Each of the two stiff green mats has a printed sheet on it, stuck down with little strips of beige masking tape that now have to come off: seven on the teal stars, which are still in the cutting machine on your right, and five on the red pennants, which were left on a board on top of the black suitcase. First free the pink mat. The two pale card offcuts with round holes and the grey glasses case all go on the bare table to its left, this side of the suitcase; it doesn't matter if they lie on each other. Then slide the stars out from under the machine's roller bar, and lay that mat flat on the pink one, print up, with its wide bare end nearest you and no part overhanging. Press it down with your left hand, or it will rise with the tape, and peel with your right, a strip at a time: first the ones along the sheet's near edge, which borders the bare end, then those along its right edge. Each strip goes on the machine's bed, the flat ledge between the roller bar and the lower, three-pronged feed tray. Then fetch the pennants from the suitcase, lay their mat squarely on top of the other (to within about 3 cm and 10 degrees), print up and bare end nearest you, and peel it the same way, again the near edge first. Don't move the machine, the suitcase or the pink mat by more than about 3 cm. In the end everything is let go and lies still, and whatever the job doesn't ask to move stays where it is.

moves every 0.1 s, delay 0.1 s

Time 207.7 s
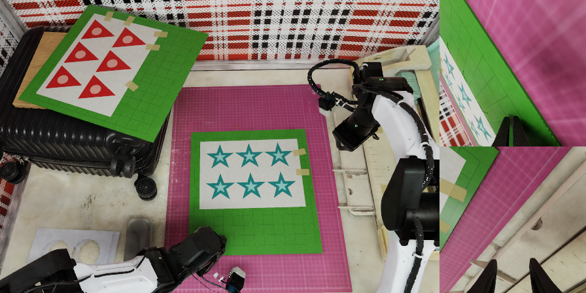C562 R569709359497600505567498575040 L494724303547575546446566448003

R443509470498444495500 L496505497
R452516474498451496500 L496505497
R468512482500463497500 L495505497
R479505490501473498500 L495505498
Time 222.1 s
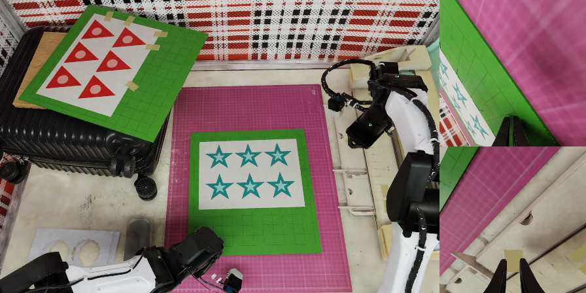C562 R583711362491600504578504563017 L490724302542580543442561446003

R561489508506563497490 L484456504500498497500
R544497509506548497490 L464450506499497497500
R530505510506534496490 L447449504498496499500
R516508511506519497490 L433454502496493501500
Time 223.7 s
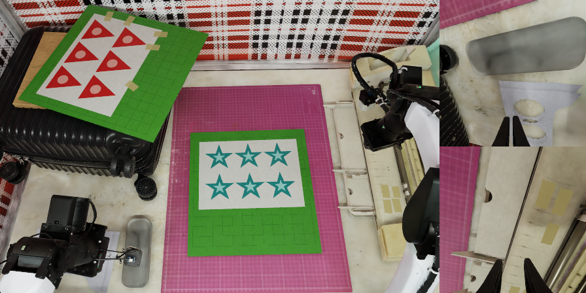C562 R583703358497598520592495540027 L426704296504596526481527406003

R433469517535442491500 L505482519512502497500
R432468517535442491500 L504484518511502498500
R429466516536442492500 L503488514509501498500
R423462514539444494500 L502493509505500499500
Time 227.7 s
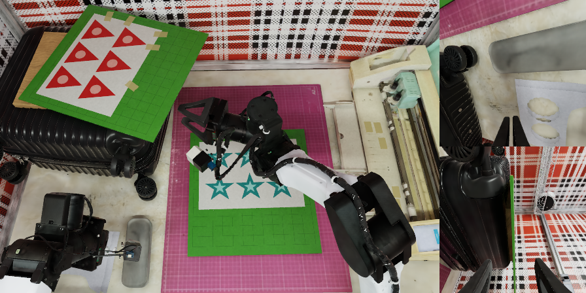C562 R472665360406501533500400501050 L427699301507593536480537409003

hold
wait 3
R491500503
R482500506
R471501510
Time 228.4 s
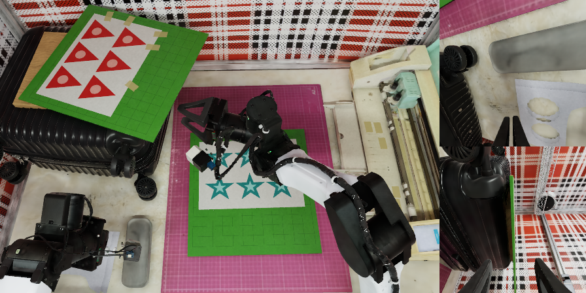C562 R471664360405500532500400501050 L427699301507593536480537409003

R466512514
R468526516495501497500
R472532516493502496500
R483531513493503496460
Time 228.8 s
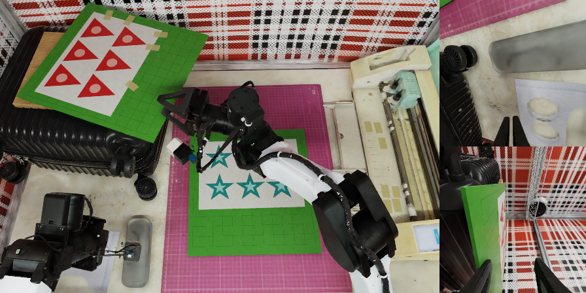C562 R460658362405496530503400496050 L427699301507593536480537409003

R491530510494503496460
R496529507494502497469
R498526507495502497490
R498524506496502498500
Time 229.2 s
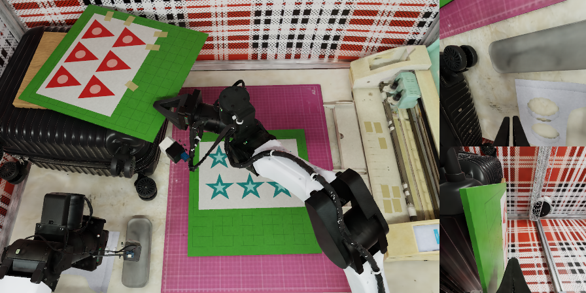C562 R458660363405498531502400498000 L427699301507593536480537409003

R498523506496502498500
R499520505496501498500
R501506502498500501500
R503492500500500503500
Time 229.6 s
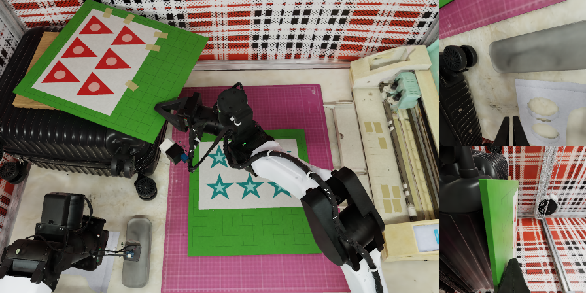C562 R458664364405500532500400501000 L427699301507593536480537409003

R511484493501500504500
R519480486501500505500
R529482476501500504500
R536478470502500504500
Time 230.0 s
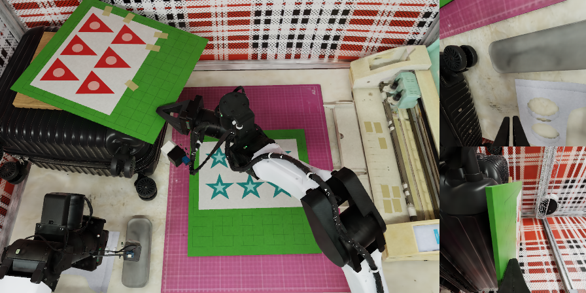C562 R460667361405501533501400504000 L427699301507593536480537409003

R535473473504499504500
R529473478505499504500
R518476485505498504500
R510480488505498504500
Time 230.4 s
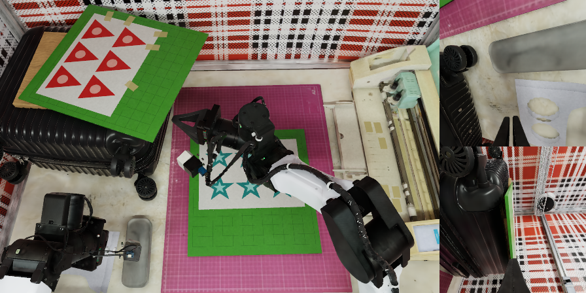C562 R469664356406500534502400504000 L427699301507593536480537409003

R506481491504498504500
R506481492504498503500
R506481492504498503500
R506482492504498503500
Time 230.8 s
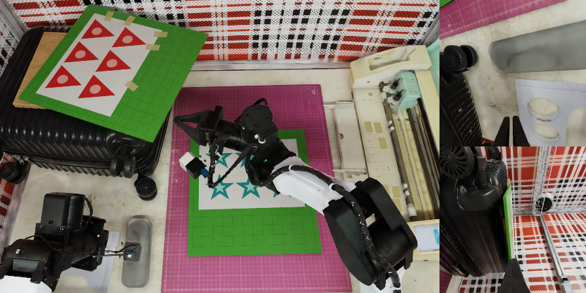C562 R469664355406499534502400503000 L427699301507593536480537409003

R505483494504498503500
R504487497503499502500
R502494499
hold
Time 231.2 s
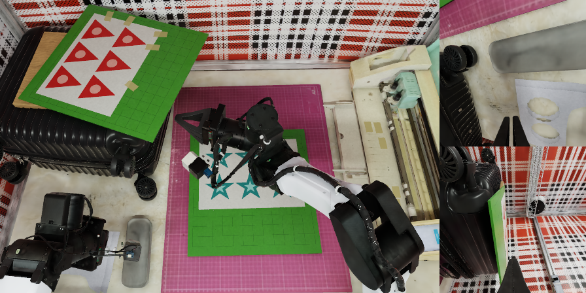C562 R471659354406495532505400500000 L427699301507593536480537409003

R499503500
R500503500
R500503500
R500503500
hold
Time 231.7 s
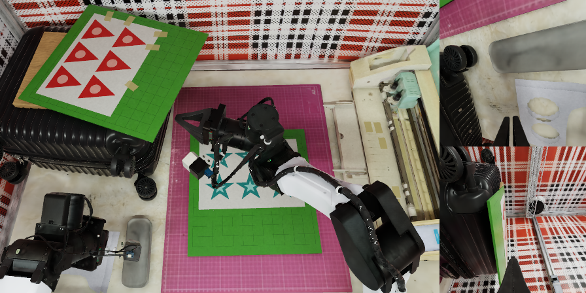C562 R471659353405495532505400500000 L427699301507593536480537409003

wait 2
R499505504499500499515
R499508507499500498515
R499511511499500497527
R498515515498500497516
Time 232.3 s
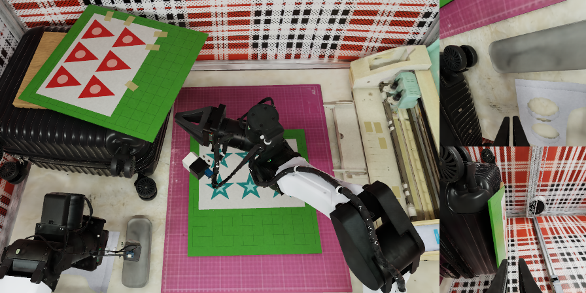C562 R471659354405496532505400500018 L427699301507593536480537409003

R497518517499500496524
R495523518498500495517
R487523517498500495513
R480519517498499496505
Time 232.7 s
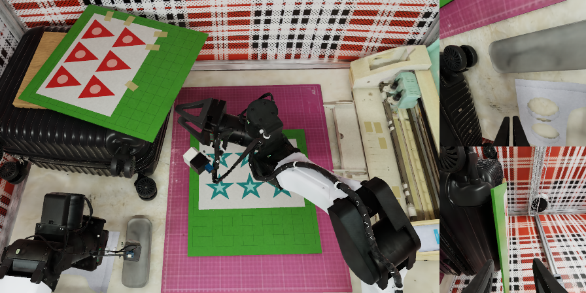C562 R471661357406497533503400501047 L427699301507593536480537409003

R473515516499499497500
R470514515
R467514512
R468515511498500497500
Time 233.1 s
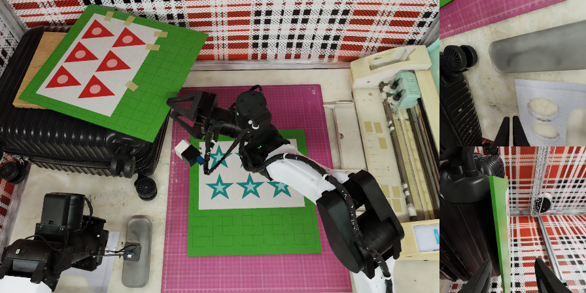C562 R465662362405498532502400500050 L427699301507593536480537409003

R476516511498501497500
R485516510498502497500
R491517508498502497460
R493516507498502498460
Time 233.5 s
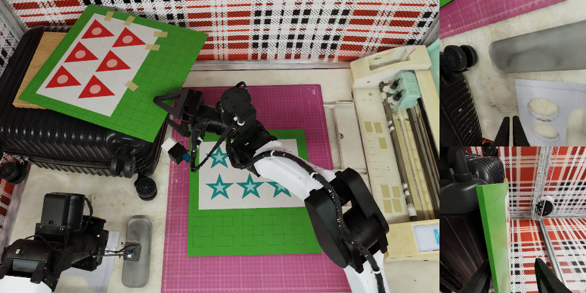C562 R459662363405499531502400501041 L427699301507593536480537409003

R493515506499501498468
R493513506500501498489
R494510505
R495506504
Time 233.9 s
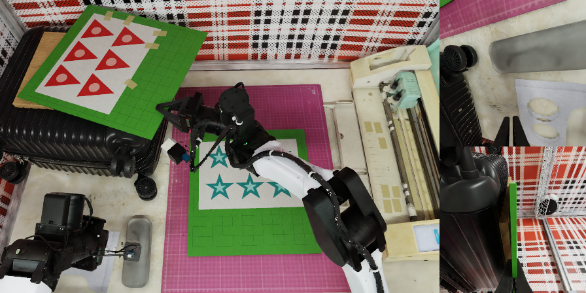C562 R458664364405500532500400502003 L427699301507593536480537409003

R497505502
R498505501
R499504501
R500504500
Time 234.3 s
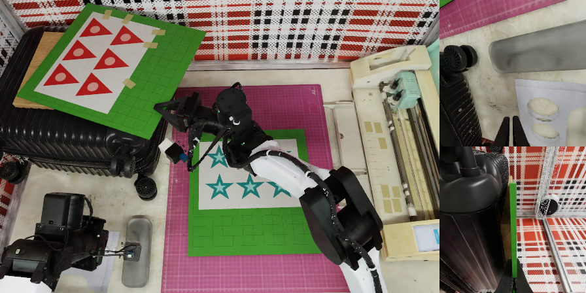C562 R457665364405500532500400501003 L427699301507593536480537409003

R500503500
R500503500
R500503500
R500503500
R500503500
R500503500
R500503500
R500503500
R500503500
R500503500
R500503500
R500502500
R501502500
R501502500
R500502500
R500502500
R501502500
R501502500
R500502500
R500502500
hold
R500502500
R502495499499500502498
R504488499500500503498
R513483492500500504498
R521478486501500505498
R530477475501500505498
R536477470501499504498
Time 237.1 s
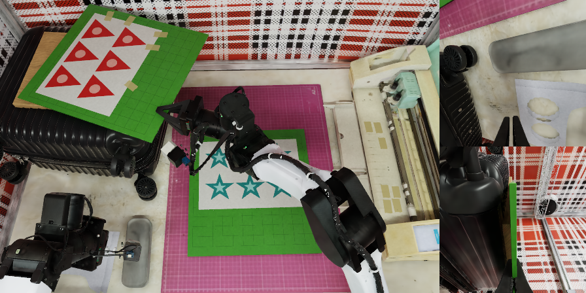C562 R461665361406500533501400501003 L427699301507593536480537409003

R534477474501499505498
R529477480501499505498
R518477488501499505498
R511477492502498504498
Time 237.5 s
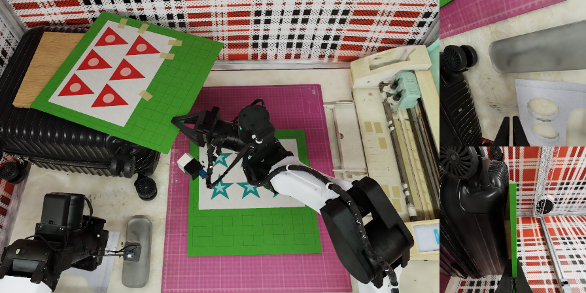C562 R468665355406500533501400501003 L427699301507593536480537409003

R507478495502498504498
R506478495502498504498
R506478496502499504498
R506478496502499504498
R506479496502499504498
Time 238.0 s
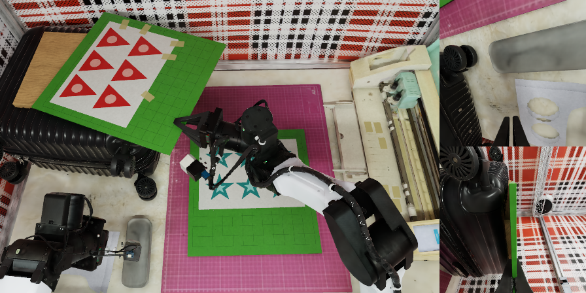C562 R470664354406499533502400503003 L427699301507593536480537409003

R504481496503499503498
R502484497504499503498
R500486497505499502498
R499488498506499502498
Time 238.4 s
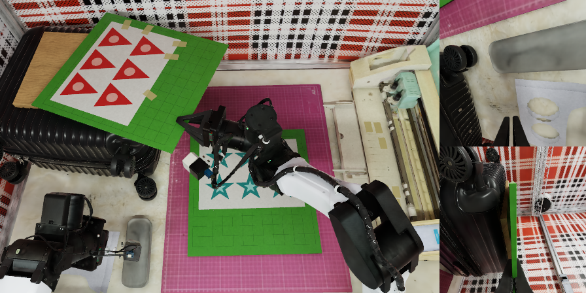C562 R471662354406499533503400505003 L427699301507593536480537409003

R499489499505500502498
R499490499505500502498
R499490499505500501498
R499492500504500501498
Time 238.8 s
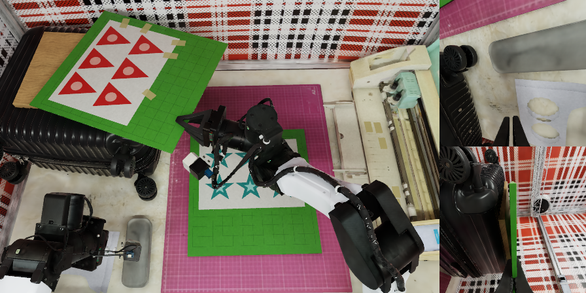C562 R471661354405497532504400503004 L427699301507593536480537409003

R499494500503500501498
R499496500
R499498500
hold
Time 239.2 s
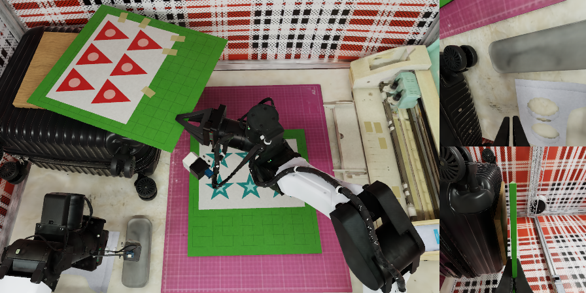C562 R471660353406496532505400501004 L427699301507593536480537409003

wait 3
R509500493500504500498
R519500485500508500498
R540501468500516499498
R556500458500523499498
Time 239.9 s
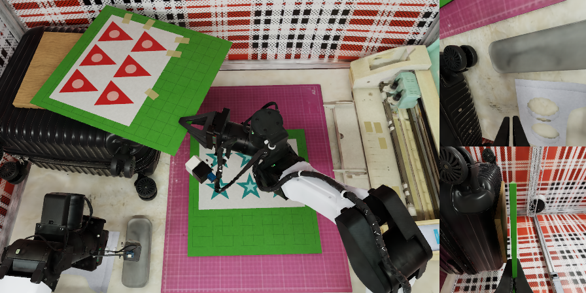C562 R474660350407496535504400501004 L427699301507593536480537409003

R567500452500528499498
R569498452501531500498
R563501452500536500498
R557507453498540498498
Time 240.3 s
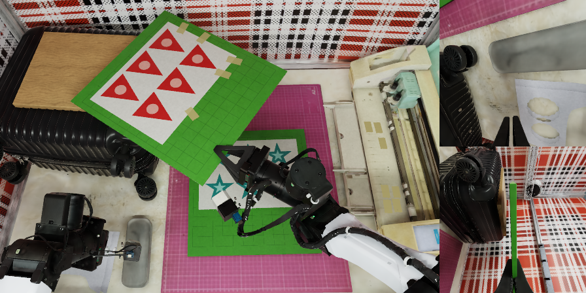C562 R497656328420495559505400497004 L427699301507593536480537409003

R538514460494541496498
R527523470491543494498
R512533481487546491498
R505541484485549489498
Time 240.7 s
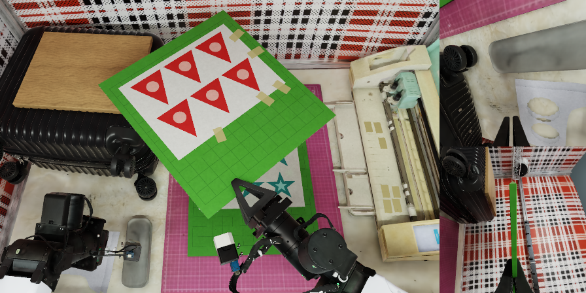C562 R500650311436491576509400495004 L427699301507593536480537409003

R499552487484551488498
R496554488484551490498
R499568495484545492498
R504581499485537491498
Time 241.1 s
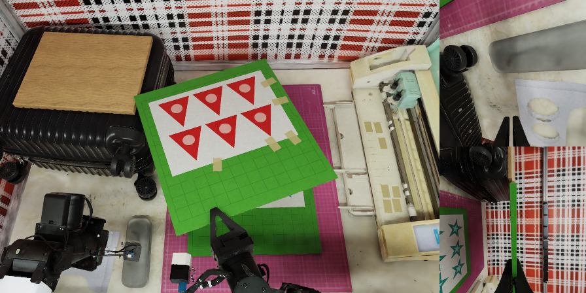C562 R487660301469509595510401513003 L427699301507593536480537409003

R517604504487529483498
R522612501490520479498
R522594497494512485498
R520572497497509492498
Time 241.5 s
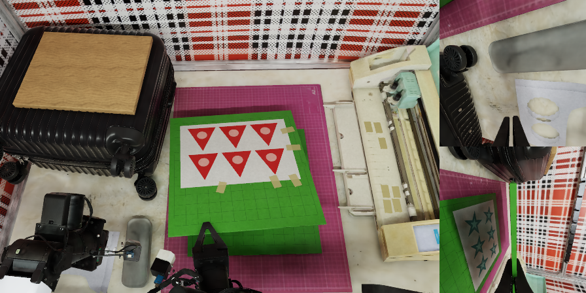C562 R487690302490526596501403526003 L427699301507593536480537409003

R518560496496507495498
R518559494493505494498
R516556493490503493498
R514557493486502495498
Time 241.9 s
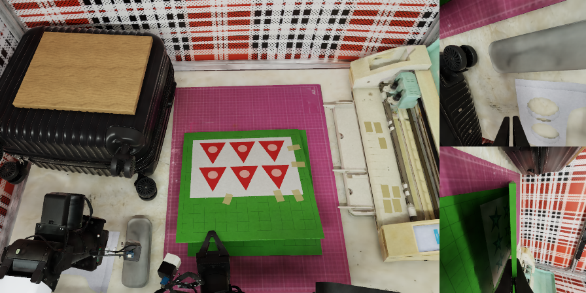C562 R488700302495528596501404528003 L427699301507593536480537409003

R512558492483501496498
R511561490480500496498
R510557490480499496520
R511554490481499496519
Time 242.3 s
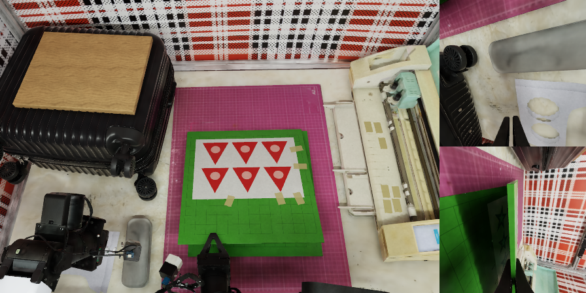C562 R488705301497530595502405530006 L427699301507593536480537409003

R512546491484499495514
R517530495492501492500
R518523498495502491500
R520521499497502490500
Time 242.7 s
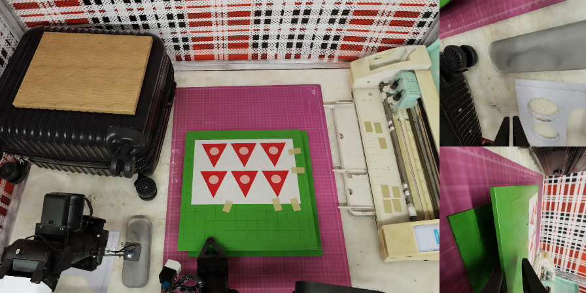C562 R486713299492543590505410543022 L427699301507593536480537409003

R519517501493502490506
R516511502489501491506
R510503504478500493517
R504495505470499496515
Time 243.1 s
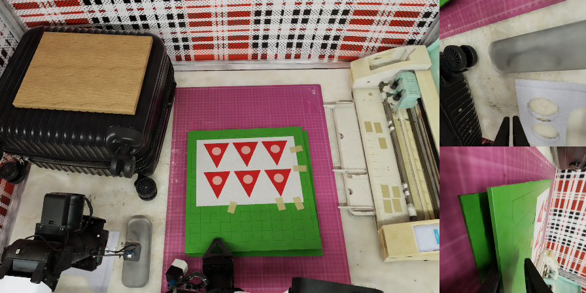C562 R491719300498553585498415553033 L427699301507593536480537409003

R499489497467499499514
R501494487467497498507
R504501473471496495500
R505503467475496495500
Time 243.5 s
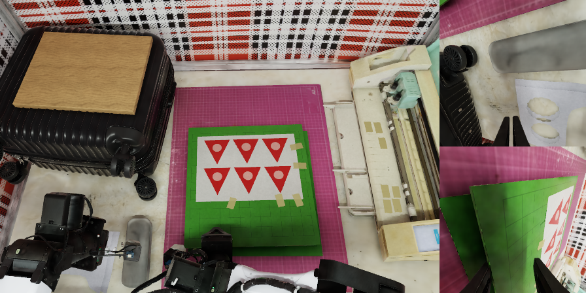C562 R489716301498575566501434575048 L427699301507593536480537409003

R507491468479498497500
R508477473481500499500
R526471485485518504500 L511501500502506499500
R544472496488535508500 L523503500503511499500
